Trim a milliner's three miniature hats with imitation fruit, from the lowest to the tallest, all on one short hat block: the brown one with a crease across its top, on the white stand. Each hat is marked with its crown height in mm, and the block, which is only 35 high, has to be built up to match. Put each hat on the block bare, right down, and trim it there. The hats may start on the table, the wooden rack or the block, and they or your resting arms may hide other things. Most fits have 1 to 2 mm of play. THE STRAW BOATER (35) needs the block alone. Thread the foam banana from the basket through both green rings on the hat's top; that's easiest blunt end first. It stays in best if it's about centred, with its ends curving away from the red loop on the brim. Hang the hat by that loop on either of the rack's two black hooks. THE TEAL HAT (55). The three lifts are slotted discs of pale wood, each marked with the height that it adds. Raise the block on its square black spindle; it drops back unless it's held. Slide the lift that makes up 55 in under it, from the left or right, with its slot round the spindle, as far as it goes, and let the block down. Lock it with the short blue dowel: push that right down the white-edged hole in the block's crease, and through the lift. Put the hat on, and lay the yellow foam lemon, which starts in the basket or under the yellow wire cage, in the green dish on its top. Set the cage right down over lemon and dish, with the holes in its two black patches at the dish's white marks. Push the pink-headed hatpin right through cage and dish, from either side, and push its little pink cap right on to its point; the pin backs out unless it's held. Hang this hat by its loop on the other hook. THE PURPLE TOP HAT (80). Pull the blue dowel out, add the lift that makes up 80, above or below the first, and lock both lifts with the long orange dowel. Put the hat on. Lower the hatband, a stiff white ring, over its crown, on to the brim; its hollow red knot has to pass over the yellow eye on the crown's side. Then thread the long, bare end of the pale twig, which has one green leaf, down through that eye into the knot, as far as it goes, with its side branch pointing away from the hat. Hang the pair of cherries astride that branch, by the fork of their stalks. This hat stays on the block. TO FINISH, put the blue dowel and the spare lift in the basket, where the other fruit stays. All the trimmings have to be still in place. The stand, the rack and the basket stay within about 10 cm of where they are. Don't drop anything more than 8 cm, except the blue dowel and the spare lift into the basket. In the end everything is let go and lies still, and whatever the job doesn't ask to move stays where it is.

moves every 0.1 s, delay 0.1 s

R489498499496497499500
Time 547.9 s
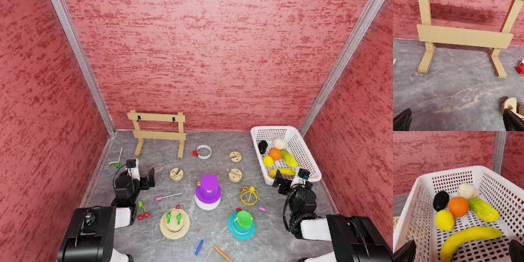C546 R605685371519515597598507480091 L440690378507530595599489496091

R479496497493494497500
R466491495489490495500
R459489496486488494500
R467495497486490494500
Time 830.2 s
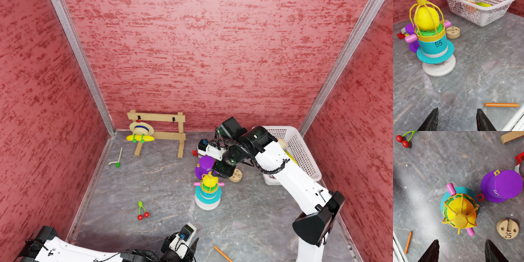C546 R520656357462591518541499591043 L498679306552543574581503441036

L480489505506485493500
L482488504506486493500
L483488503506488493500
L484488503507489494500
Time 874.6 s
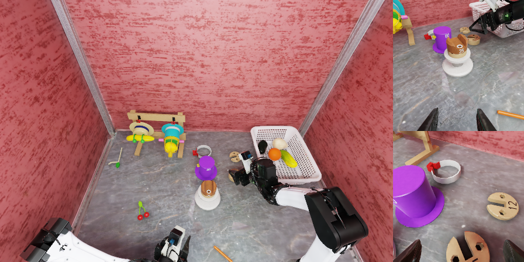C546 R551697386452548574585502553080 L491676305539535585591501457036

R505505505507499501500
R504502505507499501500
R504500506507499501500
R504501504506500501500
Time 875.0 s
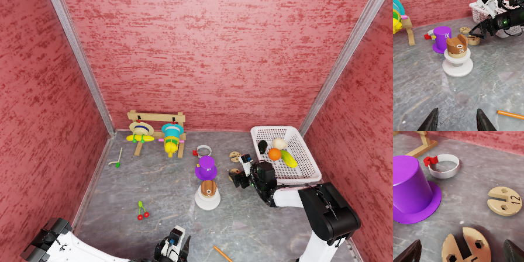C546 R551702386452546574585502553080 L491676305539535585591501457036

R504503503505500501500
R503503503505500501500
R503502504505500501500
R503500503505500501500
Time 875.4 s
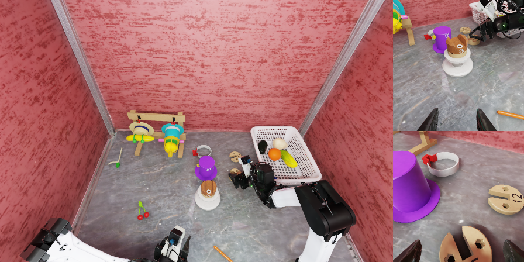C546 R551704386452546575585502553080 L491676305539535585591501457036

R503496503505500501500
R504495503504500501500
R504495503504500501500
R504495503504500500500
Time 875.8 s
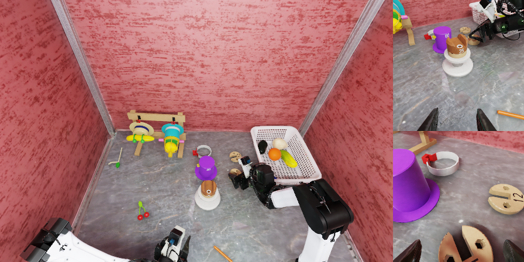C546 R551705387452545575585502553080 L491676305539535585591501457036

R504495503504500500500
R503496502
R502498501
hold
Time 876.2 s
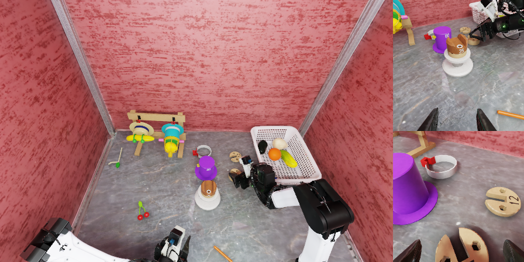C546 R552704387452543577585501553080 L491676305539535585591501457036

hold
hold
hold
R500507499499498500500
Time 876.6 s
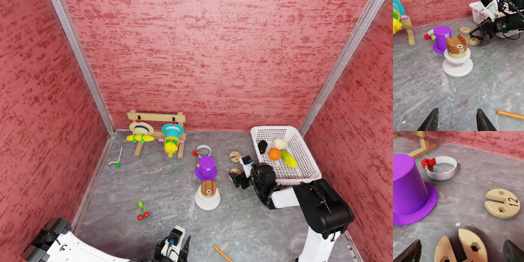C546 R552703387452542577585500553080 L491676305539535585591501457036

R500513499499495500500
R500520498499494500500
R500521498500494500500
R498512498502495500500
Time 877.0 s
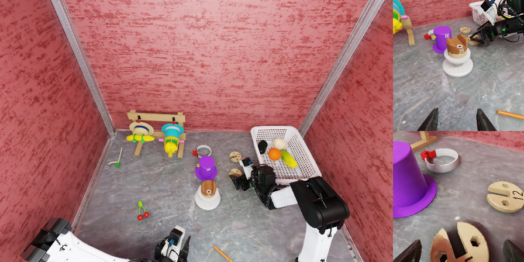C546 R553709387449544574583501556080 L491676305539535585591501457036

R498507497503496500500
R499504498503497501500
R500505498
R500507500
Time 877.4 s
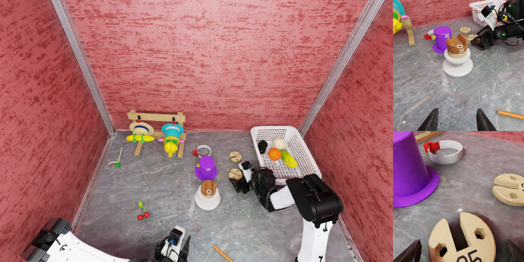C546 R553714386447543573581500559080 L491676305539535585591501457036

R499506501
R497504503
R496503505
R495502507
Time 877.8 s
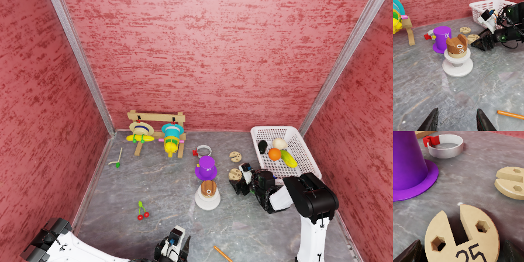C546 R553716385446543572580501559080 L491676305539535585591501457036

R495499507
R496499505
R497499503
R497499503
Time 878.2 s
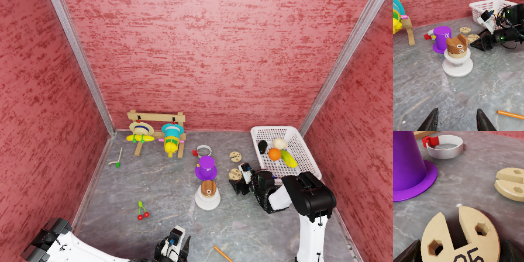C546 R553717386446542573580500560080 L491676305539535585591501457036

R497499503
R497499503
R498499503
R499500502
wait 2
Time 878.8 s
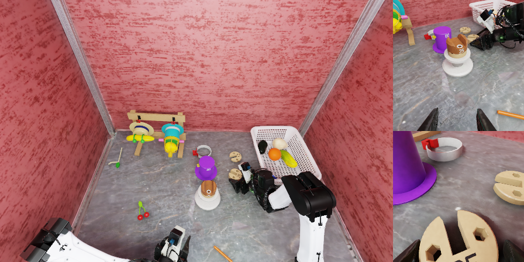C546 R553716387446541573580500560080 L491676305539535585591501457036

hold
hold
R500500501500501500473
R500500501500501500473
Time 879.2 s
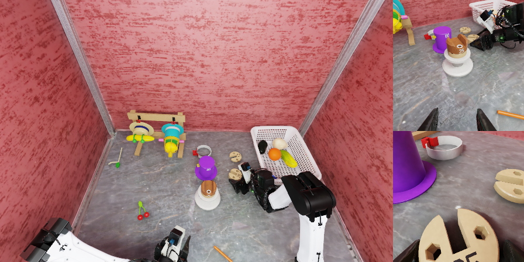C546 R553716387446542573580500560074 L491676305539535585591501457036

R500500500500501500484
R499500500500500500488
R499500500500500500488
R499500500500500500488
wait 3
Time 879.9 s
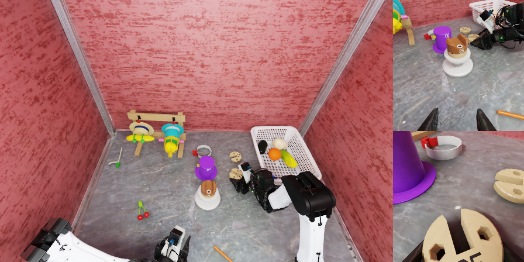C546 R553716387446542573581500559065 L491676305539535585591501457036

hold
R499487499 L507502513500501499540
R499475499 L514503525500501499540
R497466495500498500490 L518503536500507499531
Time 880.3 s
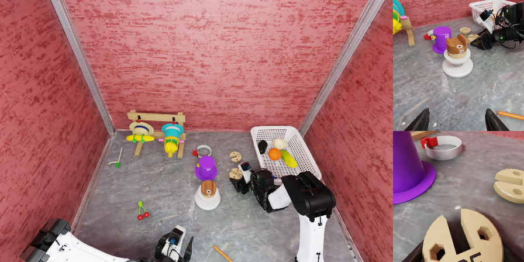C546 R553716387447544573581501559065 L490678310537535586592501460075

R496458493501496500490 L526499536500516499510
R495460491502495500490 L530495532501522498505
R489467480500489500490 L531490526503529496500
R483472469499484499490 L531487522504535495500
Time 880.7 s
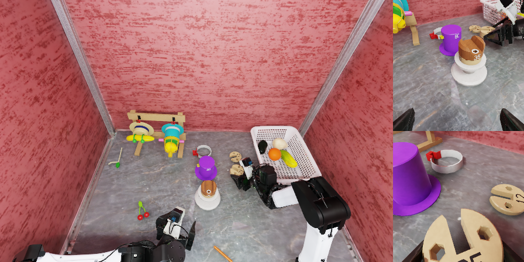C546 R552706386446543572580500560065 L490681323537538584591501459085

R483478469500484499490 L527488513504532495500
R482480462500481500490 L526486510505534495500
R483483457500478500490 L527485508505537494500
R486485461500480500490 L520488508505531494500
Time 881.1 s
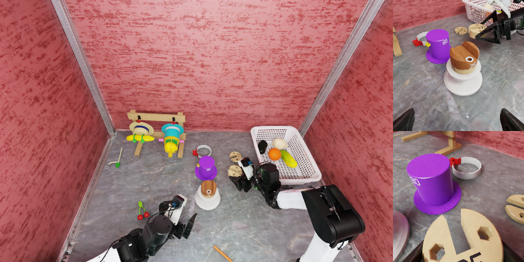C546 R548699379437543564572501570065 L492681332553539575582500442085

R487484458501477502490 L520489509505534494500
R489486455502474503490 L522485509507538493500
R493491452502473504490 L517481519508539492500
R495492454502474504490 L518473521510541490500
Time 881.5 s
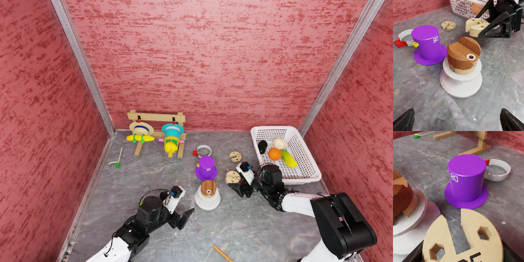C546 R544696369425543550556503583065 L491687339566544561569496428085

R495492464502480504490 L520465520513543488500
R492492471503484504490 L518464519515543488500
R488492479503489503490 L517470517515542489500
R485493485502492503490 L516479514512540491500
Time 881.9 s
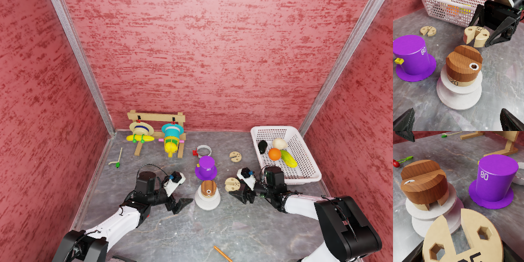C546 R542696361416541537542504591065 L493685351584540537544492410085

R482492489502494502490 L517487508509539491500
R481492492503496502490 L518492505506537492500
R488492496503498502490 L513493496504527492500
R495493499503500502490 L513495492502523492500
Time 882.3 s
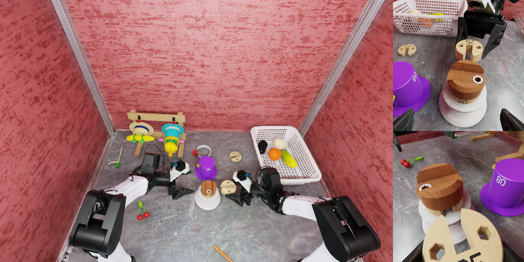C546 R537695358414540532536504593065 L498684360592537510512497401085

R500494501 L513495489501521492500
R500496500 L516494496501519492500
R500497499 L515494495500517492500
R500497498 L513494490499515492500
